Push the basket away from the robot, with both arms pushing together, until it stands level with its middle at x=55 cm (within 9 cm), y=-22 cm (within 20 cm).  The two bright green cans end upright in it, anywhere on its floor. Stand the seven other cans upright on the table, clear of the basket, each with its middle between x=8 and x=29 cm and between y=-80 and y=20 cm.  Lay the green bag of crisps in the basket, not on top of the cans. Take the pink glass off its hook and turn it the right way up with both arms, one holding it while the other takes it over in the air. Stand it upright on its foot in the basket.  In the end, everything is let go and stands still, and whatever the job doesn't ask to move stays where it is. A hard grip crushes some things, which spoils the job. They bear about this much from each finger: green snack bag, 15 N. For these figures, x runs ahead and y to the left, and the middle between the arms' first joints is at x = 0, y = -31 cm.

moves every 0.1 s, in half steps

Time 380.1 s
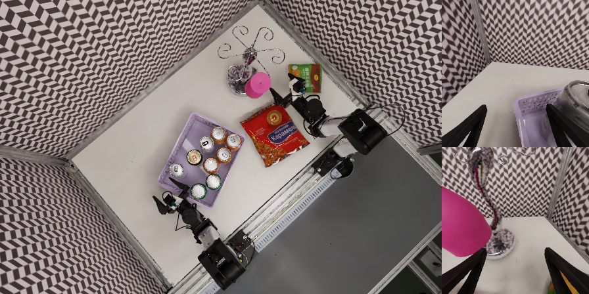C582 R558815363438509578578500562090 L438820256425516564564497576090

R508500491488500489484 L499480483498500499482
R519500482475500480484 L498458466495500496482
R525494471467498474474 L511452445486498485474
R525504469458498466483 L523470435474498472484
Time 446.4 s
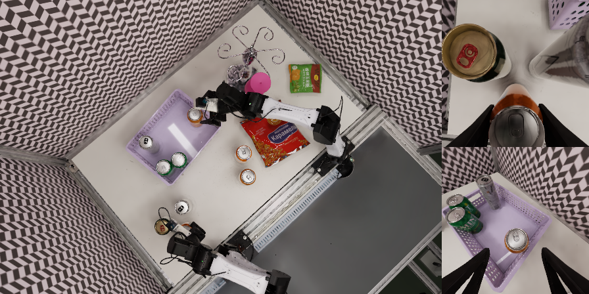C582 R478806329421561498496499600080 L461827213467590529568501573066

R497536500497496492500 L501496508505506504490
R497536500497496492500 L501496508505506504490
R497534500498496493500 L501498508505504504490
R499536502498496493500 L501496508505504504490
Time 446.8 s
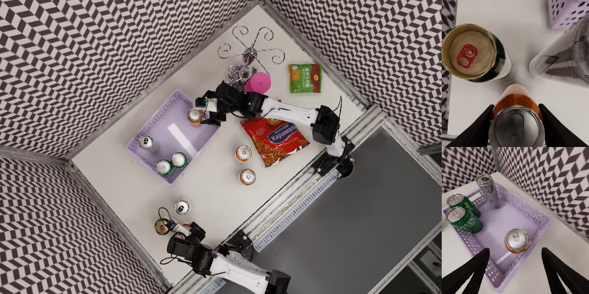C582 R477807329421562497495499600080 L461827213467590529568501573066

R500532500497496495500 L502498507505504504490
R502522501 L500498506
R500506500 L500498506
L499498504
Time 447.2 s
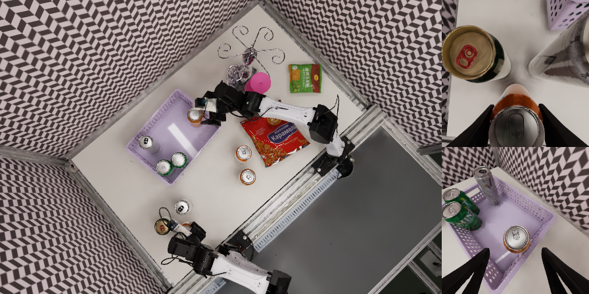C582 R477811330423563495494501600080 L461827214466589530569501573066

L499498504
hold
hold
hold
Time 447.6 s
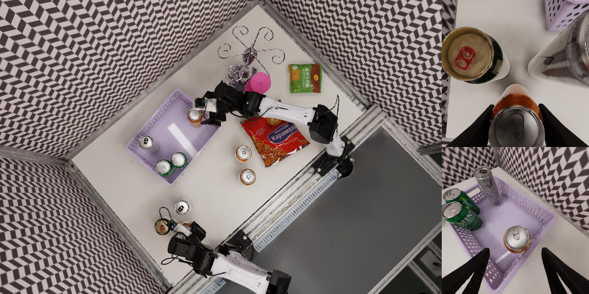C582 R477811330423563495494501600080 L461827214466589531569501572066

hold
R475514502 L500498500500500500519
R455524500 L500498500500500500519
R453526502 L500498500500500500518
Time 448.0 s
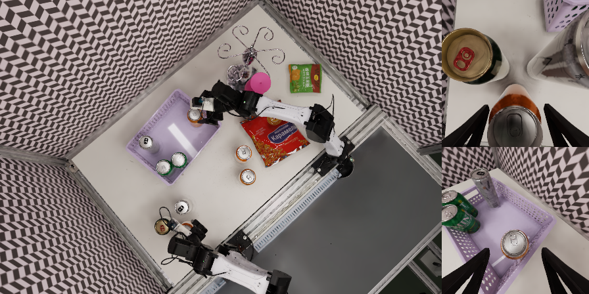C582 R474812331422563495494500600080 L461827214467589532569500572083

R466538499
R477536493
R477530493
R476522497
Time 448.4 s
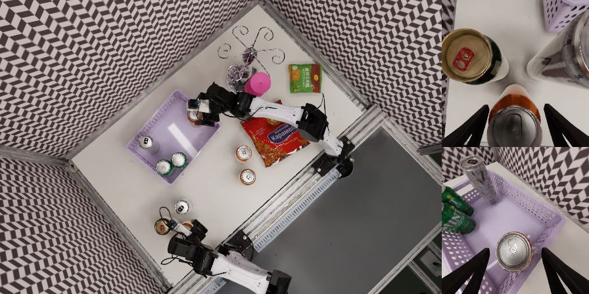C582 R471819331424565494493501600080 L461827214467589532569500572084

R480518498
R483512501502504504500
R486510501503504505500
R487514499502504504500
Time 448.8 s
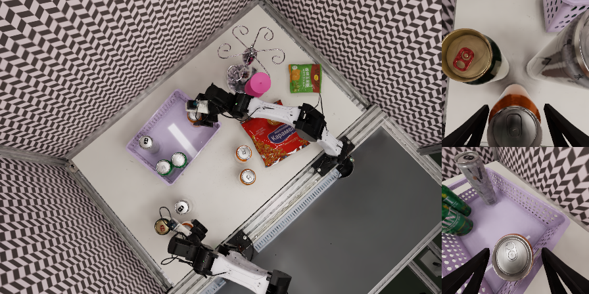C582 R469821331424564494493501600080 L461827214467589532569500572084

R490520499
R493530496
R495530496
R500526494
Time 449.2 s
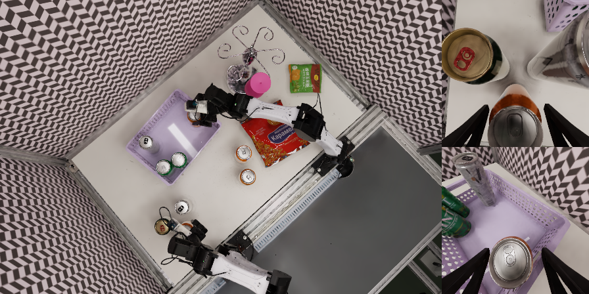C582 R468822331422563494493500600080 L461827214466589532569501572084

R500522494
R500518494
R500516494
R500518494
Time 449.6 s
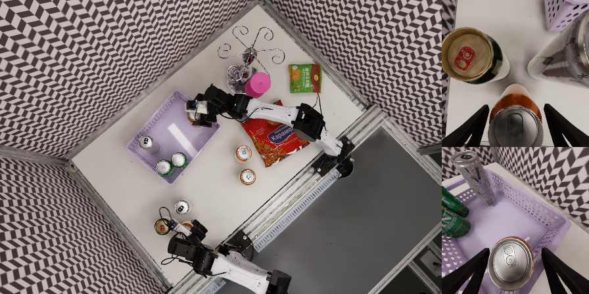C582 R468823331422563495493500600080 L461827214466589531569501572084

R501516496
R501510498
R500506503
hold
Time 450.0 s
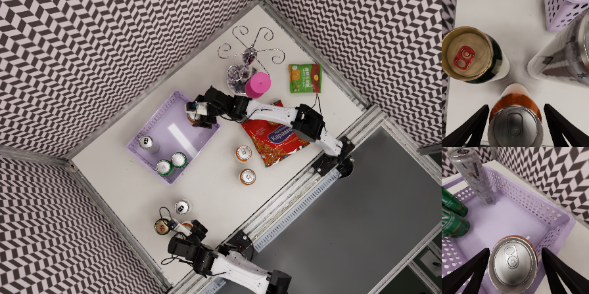C582 R468825330423563495494500600080 L461827214467589531569501572084

hold
R502500501501500498460 L500484500500500500495
R502500501501500498460 L501470498500500500495
R502500501501500498460 L503456497
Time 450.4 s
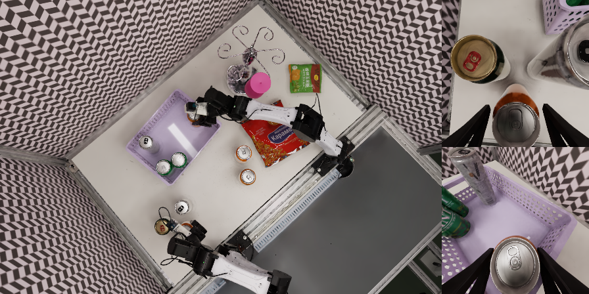C582 R468825330423563495494501600066 L461825214466589531569501572080

R502500501501500498460 L505454497
R492450506505500510460 L511448496
R481400510508500521490 L512442495
R482376508508500521490 L513438498
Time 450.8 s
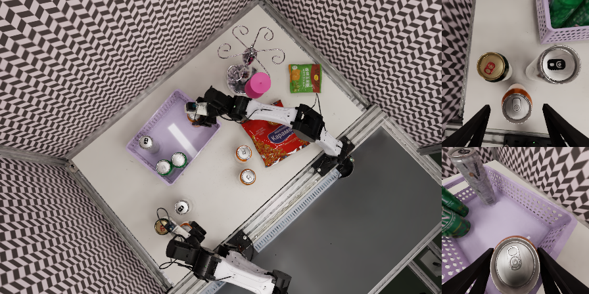C582 R468825330423563495494501600066 L460814214463587532569502572080

R482350508508500521490 L513444501500502494500
R481354510509500524490 L514470499499500492500
R485340508509500524490 L511482502499500492500
R489334504507500522490 L509486508499500492500
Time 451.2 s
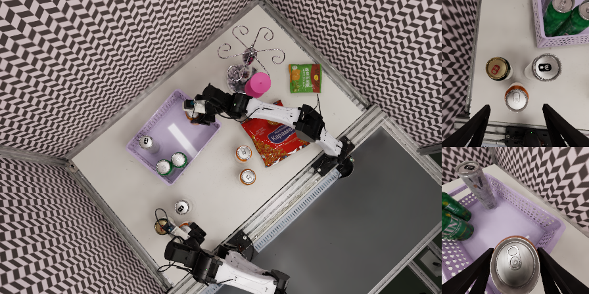C582 R467817331424565496495500600066 L461805214464587532570502572080

R490346502507498522490 L505490510
R490334502507498525490 L501484511
R494362500507498522490 L502492507
R498354496506498521490 L497486513501498498500
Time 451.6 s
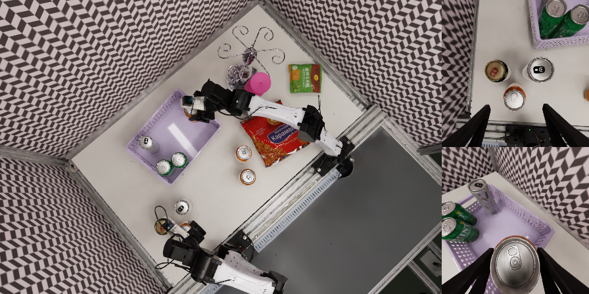C582 R467806331423564497496500600066 L461802216465588533571502570080

R500340494507496522490 L494484519
R498356496507496522490 L495490514
R500354494507496522490 L493488517503496500500
R502394494504498517490 L495494509503494500500
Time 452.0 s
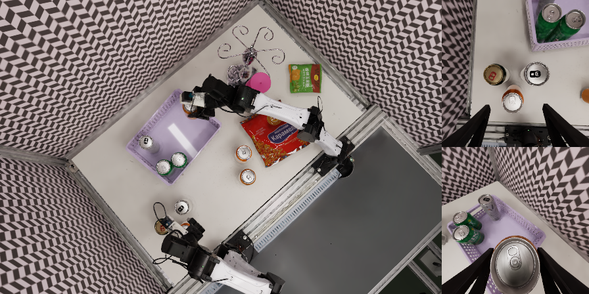C582 R467792331421562498496498600066 L460801219467588533572501569080

R521402479504496514490 L491488519504496501500
R537402464502496515490 L485486526506496502500
R551392449502496515490 L482486535506498502500
R541372453504496522490 L482490527506496502500
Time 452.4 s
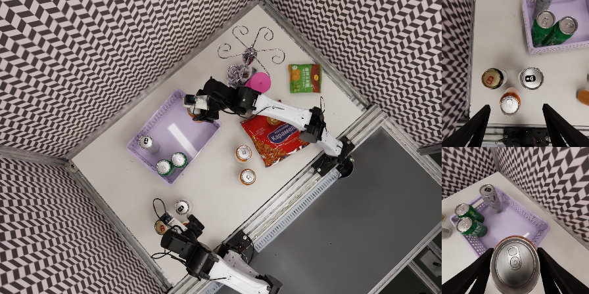C582 R471797329427568496496501600066 L460799222467588535573500568080

R521350468508496534490 L484492515505494504500
R506354484508496536490 L486494507505494504500
R525378474506498532490 L483492520506496505500
R545394455506498529490 L477490535506498505500
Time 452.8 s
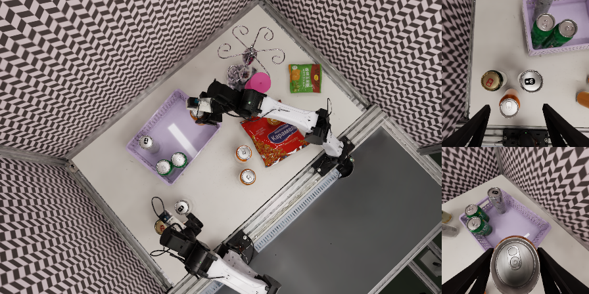C582 R474791325426567496495500600066 L459799223467588535573500569080

R564392436506496529490 L472488547508498507500
R541370448508496536490 L474490536508496507500
R508356470510496543490 L479490521508494507500
R487364494508498545490 L484490510506494505500
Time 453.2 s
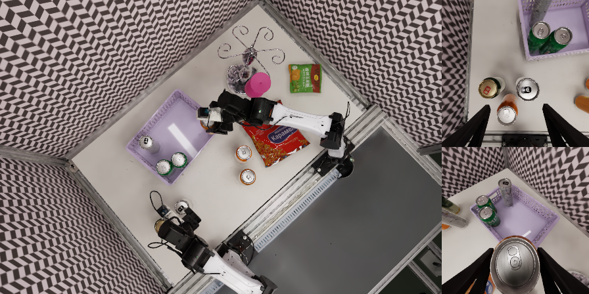C582 R483791316427568494493501600066 L457798229467587536574500568080

R509388481507500538490 L480492523506496505500
R537400461505500534490 L475492537508498507500
R560398444505498531490 L471492551508498507500
R541382451505496537490 L473492540508496507500
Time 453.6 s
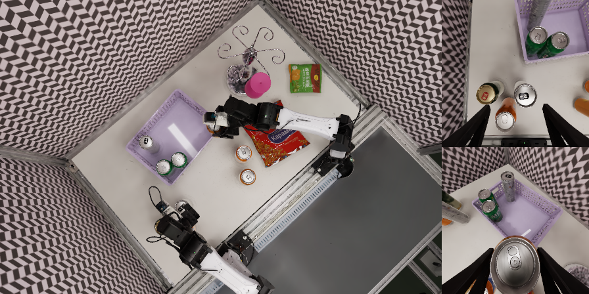C582 R491793311429570495494501600066 L455798233467587537575500566080

R532372451505496539490 L470490540509496508500
R534382453505498539490 L470490540511496509500
R549400444504500535490 L468490552511498509500
R538404454503498532490 L474492541509496508500
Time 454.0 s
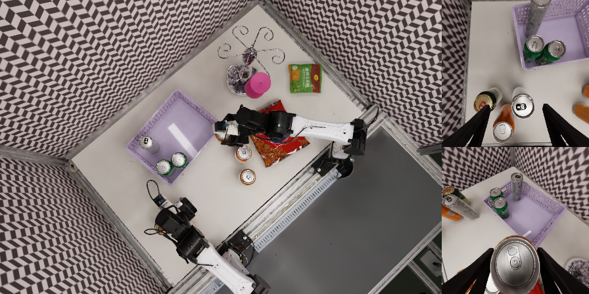C582 R499791303427568494492500600066 L453798238466585539576500566080

R535402454502498534490 L471490541509496508500
R538400456501500535490 L470490543509496508500
R553410446501500533490 L467490553510496506500
R540408455501500533490 L473492543510496506500
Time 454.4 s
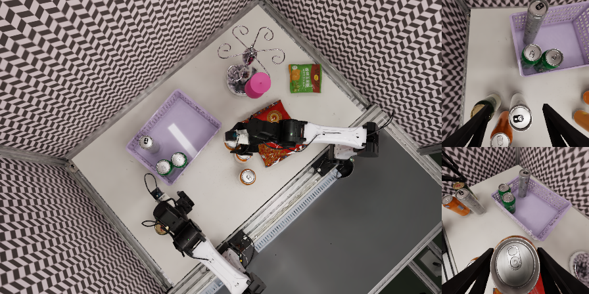C582 R506790297427568494491499600066 L450798243465584541576500565080

R537406455499500534490 L473492543510496506500
R540412458498502533490 L472490544511498509500
R553422448498502530490 L468490552511498509500
R538418456498500530490 L473492543509498508500
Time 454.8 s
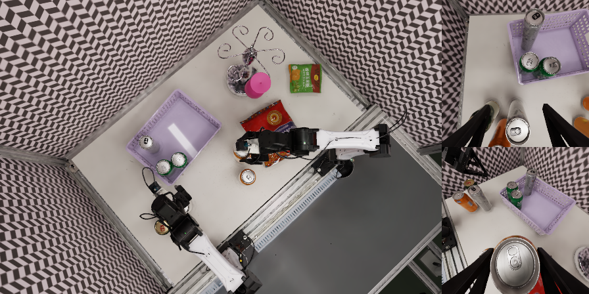C582 R515789287425566493489499599066 L447798250464583543577500564080

R540418458496502529490 L473490543509498508500
R543424458495504527490 L472488547509498508500
R558434450494504524490 L468490554512498508500
R546434460494502524490 L473492543510496506500
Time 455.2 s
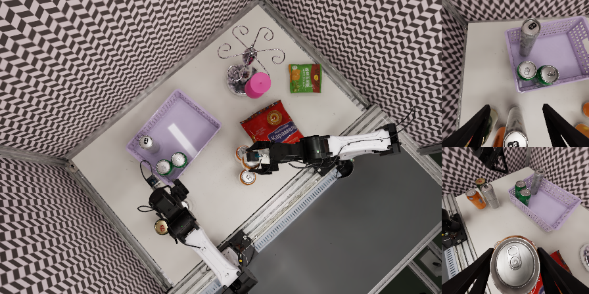C582 R523787278425565491487499599066 L445798256463581545578500563080

R546434463494504524490 L473492543510496506500
R546436463493506523490 L472490547510498506500
R558442455493506523490 L470490556512498508500
R545442465491504522490 L474492544510498506500
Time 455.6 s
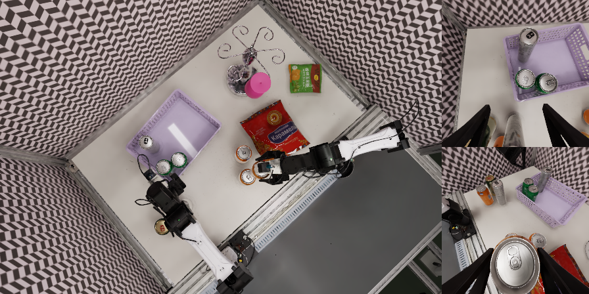C582 R532787269424565489485499599066 L442798261463580547578500562080

R541456472491508522490 L474492544509498508500
R539472473490510520490 L472490547509498508500
R546488466490510520490 L470490556512498508500
R532474472489508522490 L474494544510498506500
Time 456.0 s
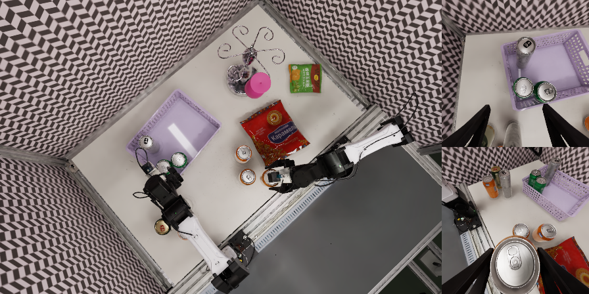C582 R541792262426567489483498599066 L439798267462579549579501561080

R511480488486510525490 L474494544510498506500
R496494499487512526490 L473492548510498506500
R494516500487512526490 L471490557512498508500
R490492496487508526490 L476494545510498506500
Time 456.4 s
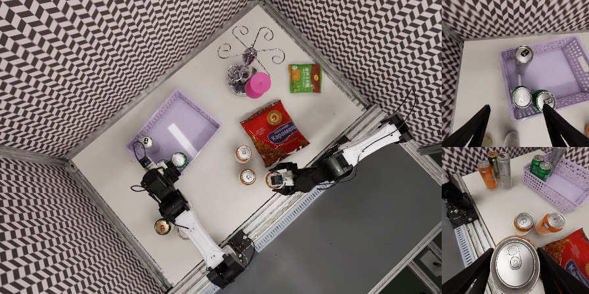C582 R545804262428569492485496599066 L437799273461577551580501560080

R480484493484506531490 L476496543509498505500
R470480492481506534490 L473496546510498506500
R468500491481506534490 L470496556510498506500
R473486492484506531490 L477498544509498505500
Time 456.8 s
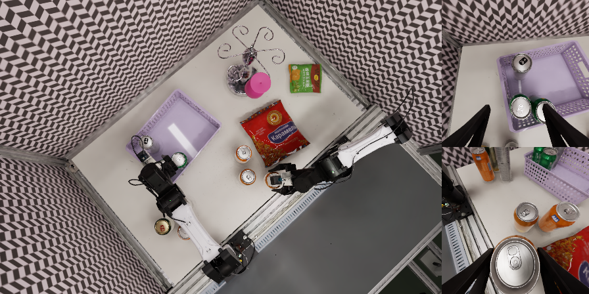C582 R546813262428568492486497599066 L434799278461576552580501560080

R468486491484506531490 L475500550509498505500
R464484487482506532490 L472500553510498506500
R464488487484506531490 L472500556510498506500
R467490489486504528490 L472506556509498505500
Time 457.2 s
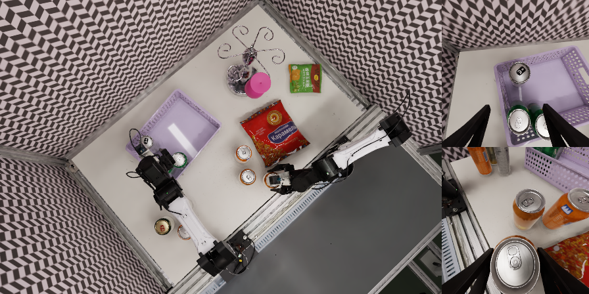C582 R546824262427568492487498599066 L431800285460575554581501559080

R465476488485504529490 L475506550509498505500
R464462487486504531490 L477502541509498505500
R474470493490504520490 L481502534509496505500
R483476498492504515490 L485500529507496504500
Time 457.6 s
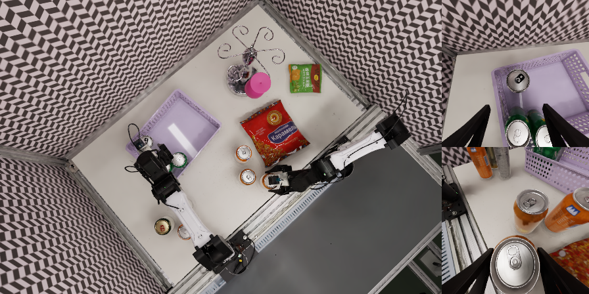C582 R544825262424564490487499599066 L429802289460574555581501558080

R490482499496504510490 L483500528507496504500
R495486503498504509490 L485500526507496504500
R496492505499504504490 L486502525507496504500
R500496506 L487502523507498504500
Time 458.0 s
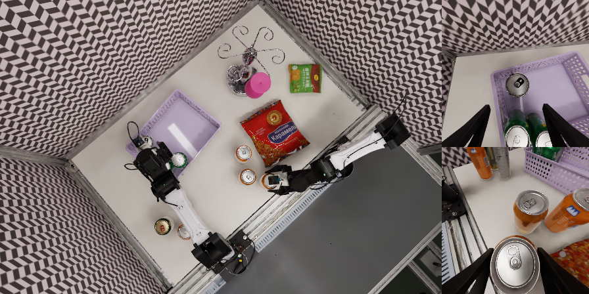C582 R544825261423563491487500599066 L428802291460573555581501558080

R503502508502502501490 L487502523507498504500
R503502508 L487500521506498502500
R505502507 L488498519506498502500
R505502507 L491498516506498502500
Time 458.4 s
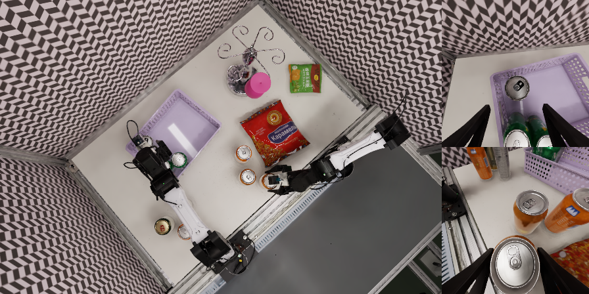C582 R544825262423563491488500599066 L428803292459573555581501558080

R505502507 L494500513506498502500
R505502507 L494500513506496502500
R505502507 L494500513504498501500
R505502507 L494504510
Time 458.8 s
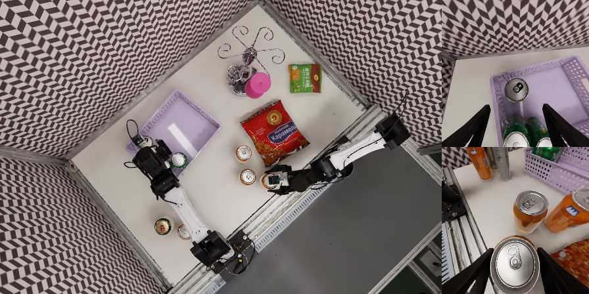C582 R544825262423563491488500599066 L427802293459572556581501558080

R503502505 L495504506
R503502505 L497500503
R503502505 L499496502
R503502505 L500496500
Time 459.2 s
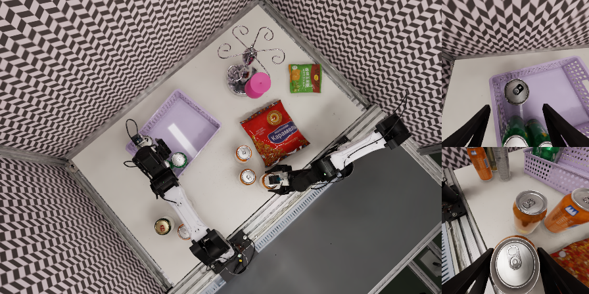C582 R544825262422562491488500599066 L427803294458571556581501559080

R502502504
R502502504
R502502504
hold
hold
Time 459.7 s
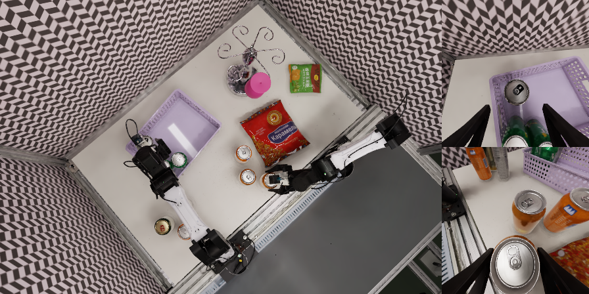C582 R544825262422563491488499599066 L427803294458571556581501559080

hold
hold
R500502500501500498519 L491510513
R500502500501500498519 L482520527
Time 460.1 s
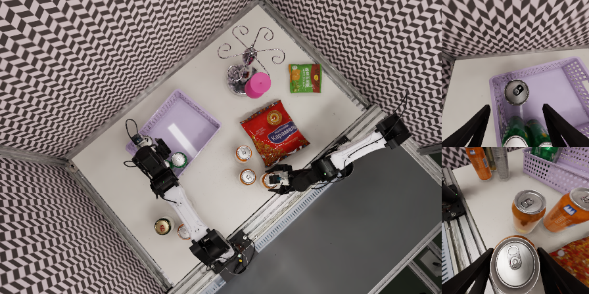C582 R544826263423563492489499599074 L426803295458571557581501559080

R500502500501500498518 L474538536
R495494493 L475554537
R492490491495498503500 L481552528
R491490489493498505500 L486542519
